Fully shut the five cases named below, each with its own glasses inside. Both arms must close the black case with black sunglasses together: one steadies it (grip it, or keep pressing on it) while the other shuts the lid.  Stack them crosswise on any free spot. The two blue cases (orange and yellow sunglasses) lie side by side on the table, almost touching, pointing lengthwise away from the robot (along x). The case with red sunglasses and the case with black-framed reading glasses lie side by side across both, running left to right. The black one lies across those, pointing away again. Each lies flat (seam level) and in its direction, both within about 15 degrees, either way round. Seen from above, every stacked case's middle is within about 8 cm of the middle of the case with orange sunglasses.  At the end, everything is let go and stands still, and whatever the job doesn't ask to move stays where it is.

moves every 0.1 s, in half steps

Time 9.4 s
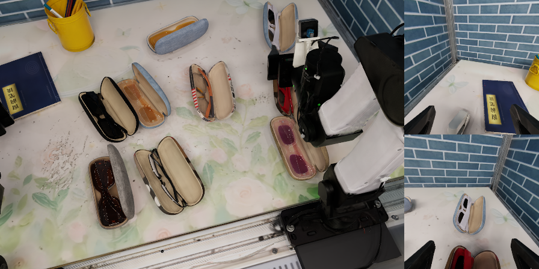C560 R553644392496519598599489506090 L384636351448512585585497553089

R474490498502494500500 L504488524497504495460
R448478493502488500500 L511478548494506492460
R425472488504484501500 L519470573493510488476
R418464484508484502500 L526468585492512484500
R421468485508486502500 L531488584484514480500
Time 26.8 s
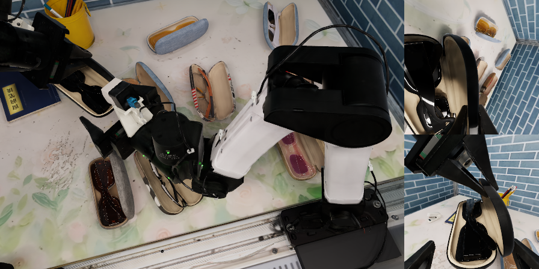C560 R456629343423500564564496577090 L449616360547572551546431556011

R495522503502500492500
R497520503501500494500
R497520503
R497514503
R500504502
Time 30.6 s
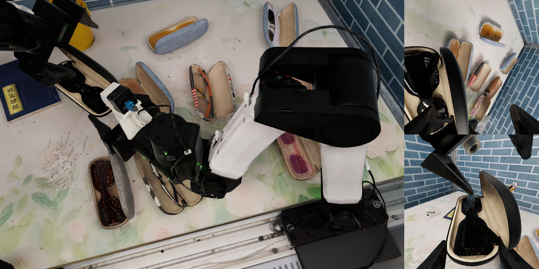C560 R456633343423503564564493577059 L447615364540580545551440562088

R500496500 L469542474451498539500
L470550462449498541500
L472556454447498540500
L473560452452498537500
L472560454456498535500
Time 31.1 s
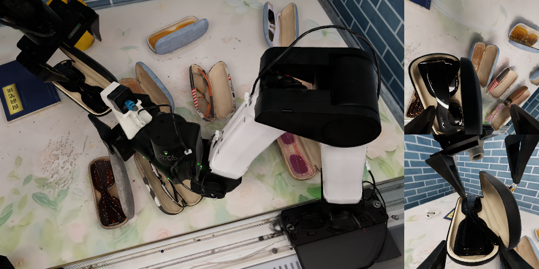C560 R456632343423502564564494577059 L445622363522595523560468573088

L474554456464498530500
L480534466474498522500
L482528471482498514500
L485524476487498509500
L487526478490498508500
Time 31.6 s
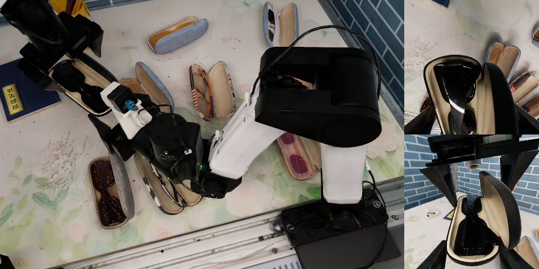C560 R456632343423502564564494577059 L443627360513598514563481576088

L487532478490498508500
L487530478490498508500
R500496500 L487530478490498508500
R500492500 L487522478492498506500
R500490500 L487518478492498506500
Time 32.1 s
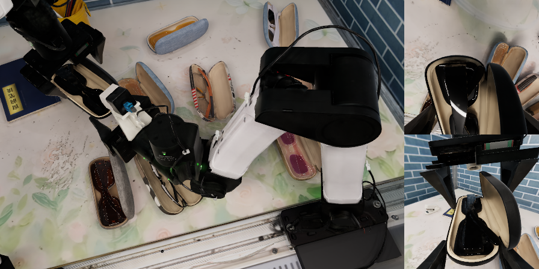C560 R456634343423505564563492577059 L443631360513598512563482576088

R500486502500500506490 L487514478492498506500
R500484502502500507490 L487512478492498506500
R500484500502500507490 L489512479492498506500
R498484500502500507490 L489512479492498506500
R500484500502500507490 L488512481492498506500
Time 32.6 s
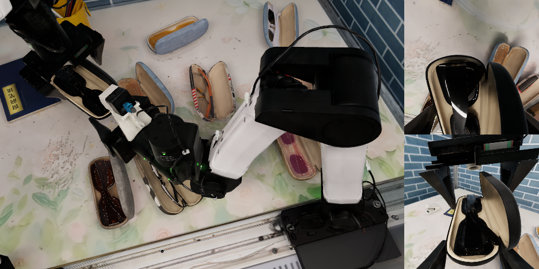C560 R456634343423505563563492578059 L442631359512598513563483576088

R501486502502502507490 L492510484492498506500
R501486502500502506490 L493510488493498504500
R501486502500502506490 L494510490493498504500
R503486503500502506490 L494508490493498502500
R503486503500502506490 L494508490493500502500
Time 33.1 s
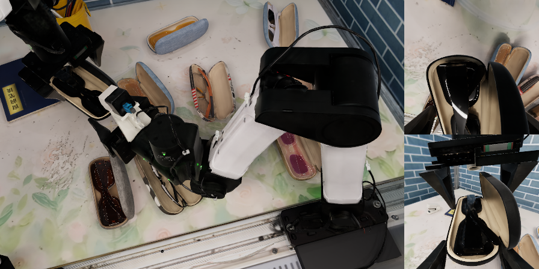C560 R455634342422505562562492578059 L442631359511599512563484576088

R501486502500502506490 L496508493
R503488505500502506490 L498508493
R503488505500502506490 L498508493495500503460
R503488505501502504490 L498508493495500503460
R501490502 L501506496496500499475
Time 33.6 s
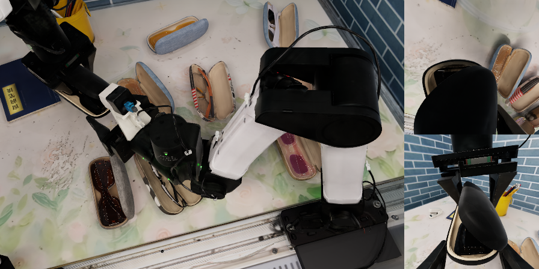C560 R455632342422502562562494578059 L442631359510599513562484577050

R503504505 L498506491494500500495
R503504505 L498506491494500500500
R503504505 L500506490
R503504505 L500506490494502500506
R503504505 L498506491
R503506505 L498506491
R503504505 L500506492
R503504505 L500506490
R503504505 L500504492
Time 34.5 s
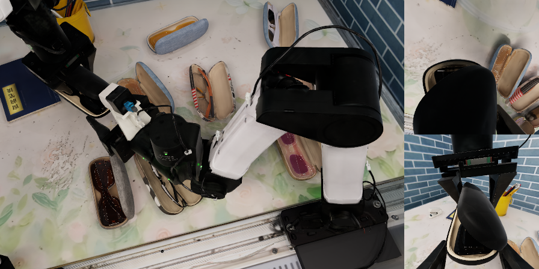C560 R455632342422502562562494578059 L442632359510599512562484577049

R503504505 L500504492
R503504505 L498504491
R501504504 L499504489
R501504504 L499504489
R501504504 L500504490
R501504504 L500494492496502501514
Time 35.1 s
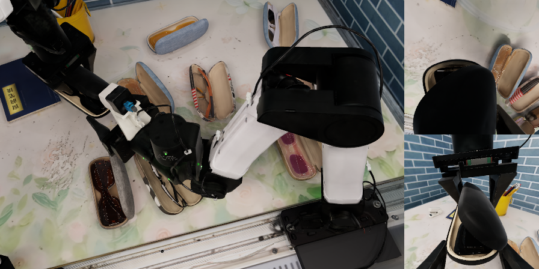C560 R455632342422503562562493578059 L442632359510599512562484577051

R501504504 L500486492496502501508
R501504502 L503470497
R500504500 L505454503
R500508500 L505458503
R500514498 L503468503
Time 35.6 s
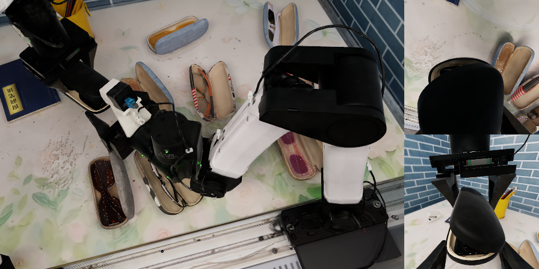C560 R455629343423500563563495577059 L442629358509599508563488577058

R500522498498500493490 L503478503
R500524498498500491490 L503480503
R500524498498500491490 L503480503
R500524498498500491490 L503480503
R500522498498500493490 L503480503
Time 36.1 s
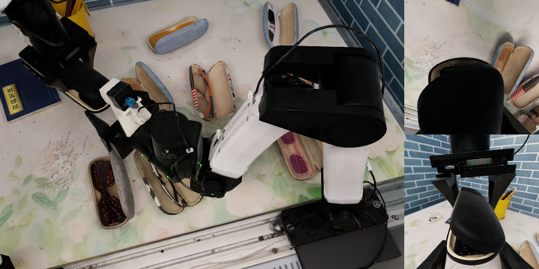C560 R455629343423499563563495577059 L442629358509599508563488577058

R500524498498500491490 L503482503
R500526498498500491490 L501486502
R500526498499500489490 L501490502
R500528498499500489490 L501490502
R500526498499500489490 L501490502
R500526498498500491490 L501490502
R500526500498500491490 L501490502
R500526500498500491490 L501492502
R500524500498500491490 L501492502
R500522500498500491490 L501492502
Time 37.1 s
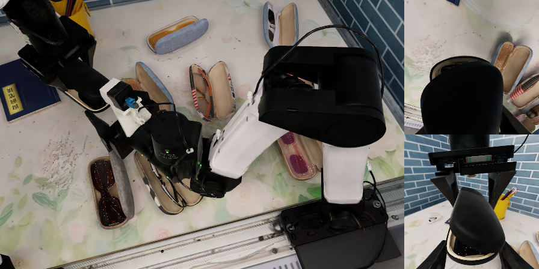C560 R455629343423499563563495577059 L442628358509599508563488577058

R500520500498498493490 L501492504
R500518498500498494490 L501492504
R499516498 L501492504
R500510498 L501492504
R496486493500494506490 L502498507
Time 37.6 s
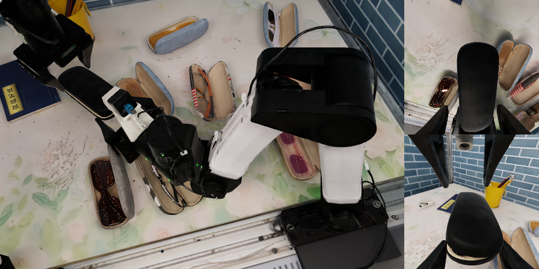C560 R458638345426510567566488574059 L441625357509599508563488577058

R485452484503490519490 L504508516
R482442481502488523490 L504516517
R483442484502490523490 L504516516
R486446488503492521490 L503516513
R490450491503494519490 L502516509
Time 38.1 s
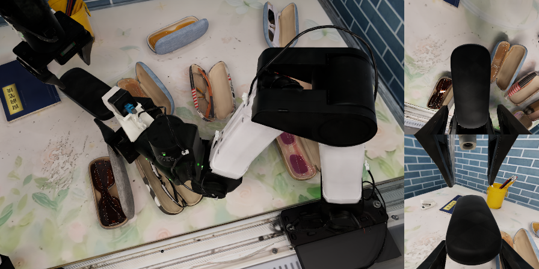C560 R457636344424507565564490576059 L442625358510599511563485577058

R491460494502496515490 L500516506
R495472497501498511490 L501516502
R496488499 L500512500
L499506498
L499504496
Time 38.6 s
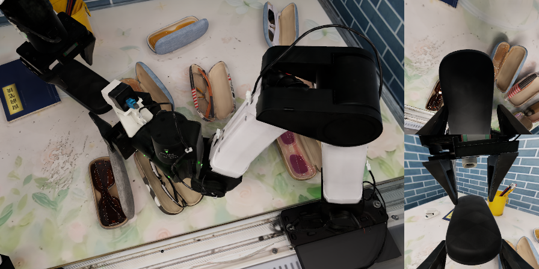C560 R456632344423502564564494577059 L442626359510599510563486577058

L499504496
L499504496498498500525
L499502498498500500525
L500498498500500500514
R498504500
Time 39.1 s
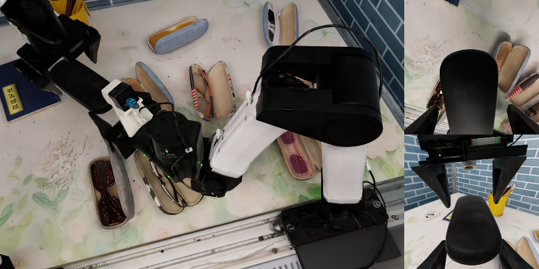C560 R456631344423502564564494577059 L442627358510599509563487577082

R498504500
R498506500
R500506498 L500506500
R500508498 L500514500
R500508500 L500516500
R502506500 L500512500
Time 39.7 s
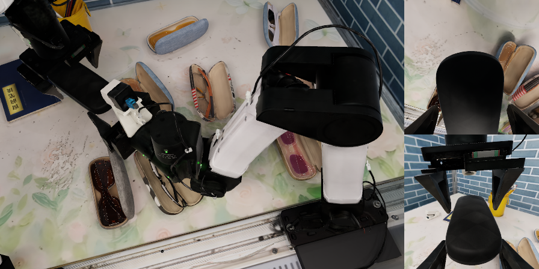C560 R456631344423501564564494577059 L442630358509599507563489577082

R501506502 L500508502
R501506502 L500510502
R502506500 L500508502
R502506500 L500504502507500498500
R502506500 L500496502507498498500
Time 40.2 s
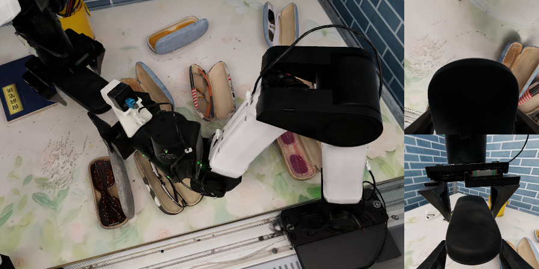C560 R456631344423501564564494577059 L442635357509599506563490577082

R502506500 L500488502507498498500
R500504500 L501482504509500498500
R500504500 L500482502509500498500
L500482502507500498500
L498482500507498498500
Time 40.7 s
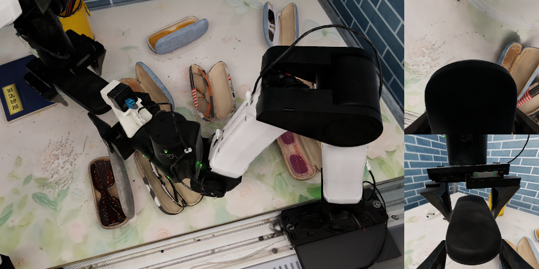C560 R456632344423502564564494577059 L442635358509599507563489577082

L500482498
L500486498
L500494500
hold
L500506500
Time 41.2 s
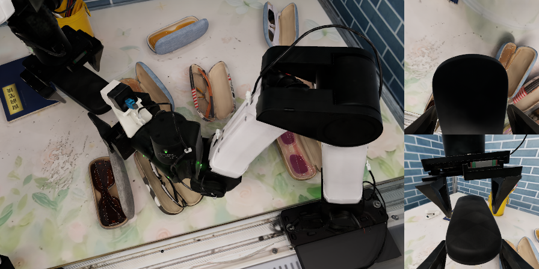C560 R456632344423502564564494577059 L442633358510599510563486577082

L500504500
L500504500
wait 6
L500502500498500501464
L502502500498500501464
L500502500498500501480
L500502502500500500484
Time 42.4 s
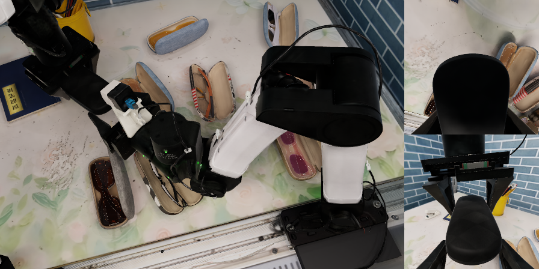C560 R456632344423502564564494577059 L442633358510599510563486577063

L500502502500500500484
L501500502500500500484
hold
hold
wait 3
R502500500502500499531
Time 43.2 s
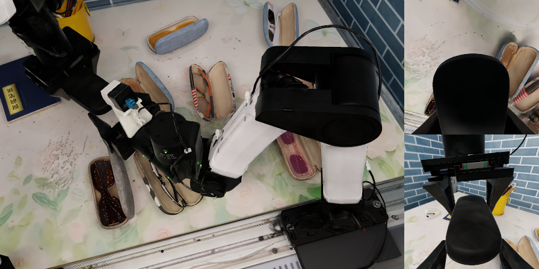C560 R456632344423502564564495577063 L442633358510599509563487577063

R502498500502500499531
R502500500500500498522
L500496500
R502504500 L500494500
L500494500
R520504484 L500494500
R539504468 L500494500
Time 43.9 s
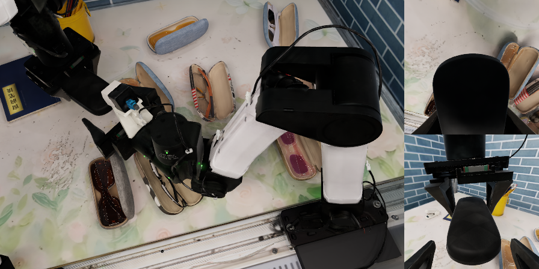C560 R457632343423503564563493577089 L442634358510599508563488577063

R558502450 L500494500
R567492445 L500494500
R549486467500504506500 L500494500
R531484491500508508500 L473502502502502500490
R515486506500508506500 L448508503501504502490
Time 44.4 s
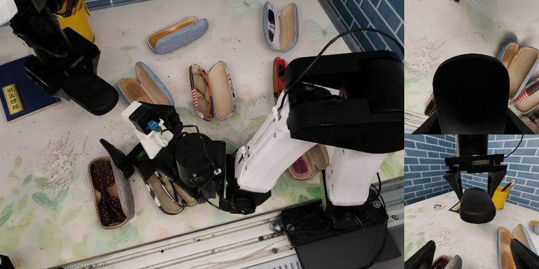C560 R465633334422504562562493578089 L441634358510599508563487577063

R508494502500506502500 L421514501499506504490
R504498493499504498500 L406520497499508504490
R501500488497502495500 L407522493499512504490
R500500490 L440514491499512504490
R473502508496504491500 L445514488500514502490
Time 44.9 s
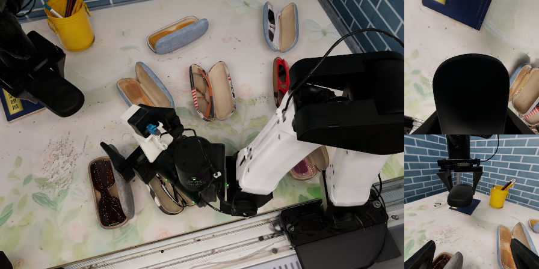C560 R465633332422506562561491578089 L424637359508599507563490577063

R445508521492504484500 L440516485500514502490
R422510530491502479500 L425522479500514502490
R440524526491500479500 L436516484500510502490
R446548534487500470500 L439516481500512502490
R443556537482500465500 L437516478500514502490
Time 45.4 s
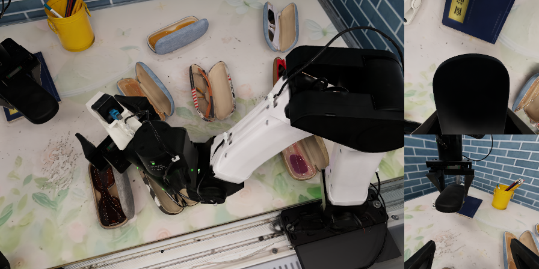C560 R453632337423515563561488578089 L412640357507600506565491575063

R428546548480500464500 L427522470498516501490
R448536536484500473500 L440518475500512502490
R460546537481498470500 L441518471500514502490
R467556541476500465500 L440518467500514502490
R457550555474500465500 L430520460500516502490
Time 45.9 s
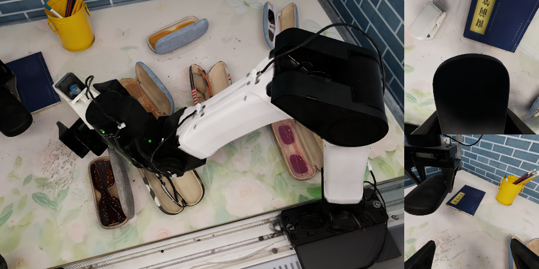C560 R442634346427532561560486579089 L399643352507600504568492573063

R471538540478502474500 L444516468500512502490
R482544547472502470500 L474510481500510500490
R486552556466504463500 L496506491500510500490
R486544548470502470500 L506504493500508500490
R503542556465506469500 L506504493500506500490
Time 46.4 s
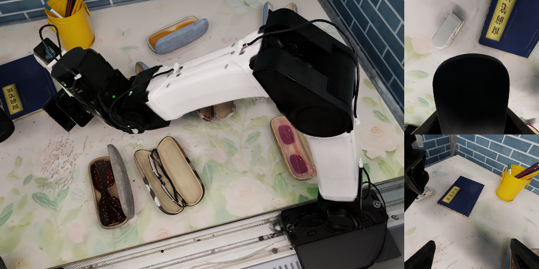C560 R436635358434549557560488579089 L392644349507600503570493571063

R518550552460506463500 L504504493
R525548556452510459500 L504504493
R541544560448512460500 L503502497
R562548548446514460500
R576550535442514459500
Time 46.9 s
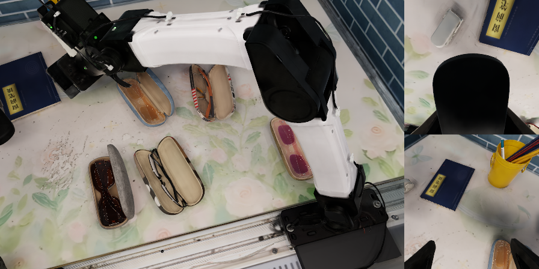C560 R439636372447571546563497577089 L393645348507600503571493570063

R586552519442516461500
R590548510439518462500
R599544500439518464500
R602538494439520464500
R605540483440520467500
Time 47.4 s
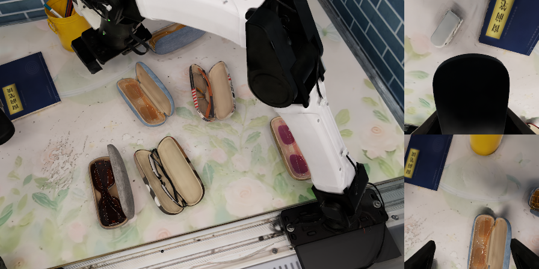C560 R453637379465590527572508569089 L393645348507600503571493570063

R601540476444520470500
R584540469453516474500
R563544468462512478500
R545546470471510483500
R535546476477508486500
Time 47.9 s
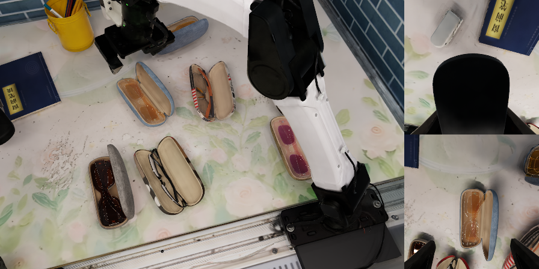C560 R465640377475596511578513562089 L393645348507600503571493570063

R532548479481508487500
R533546483483508487500
R530540487484508488500
R525532490486508490500
R525530490488508491500
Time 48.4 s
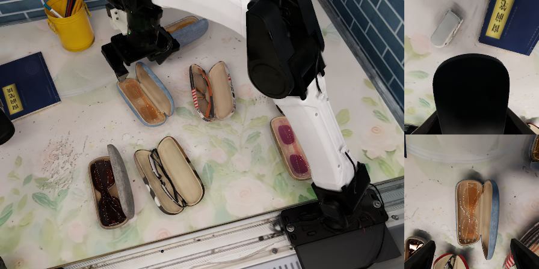C560 R467645375479598506579513560089 L393645348507600503571493570063

R526534488486506490500
R523530489488506491500
R518520492491506494500
R516518494491506494500
R516516494491506494500
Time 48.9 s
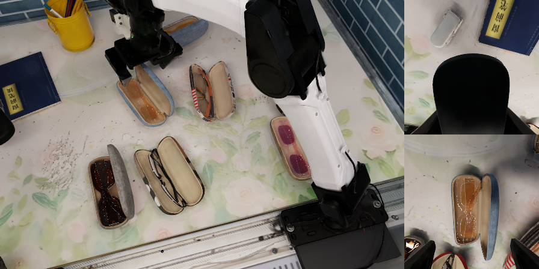C560 R469647374481598504580513559089 L393645348507600503571493570063

R514514493493504494500
R514514495493504494500
R514512495493504494500
R512512495493504494500
R510512494495502495500
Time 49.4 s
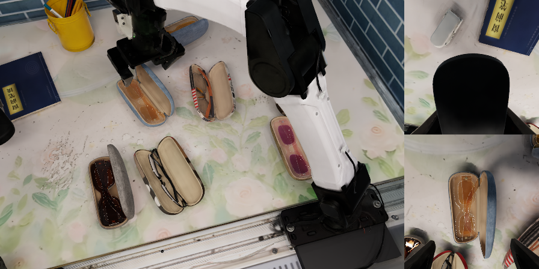C560 R470648374482598502581514557089 L393645348507600503571493570063

R505510495
R501508496
R500506498
hold
hold
